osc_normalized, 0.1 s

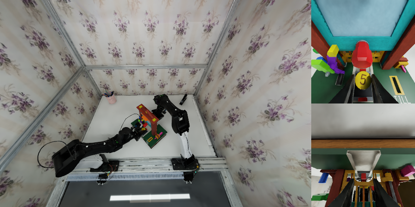R 327 -69 111, -32 37 -87, -76 -65 0, 35. L 240 28 116, 60 -70 -39, -76 -65 -1, 31. Camera -128 -71 883, 65 -1 -76, -2 -100 0

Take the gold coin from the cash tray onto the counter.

[0.000, 0.000, 0.000, 0.000, 0.000, 0.000, 0.14, -0.001, 0.001, -0.005, 0.000, 0.000, 0.000, 1.00]
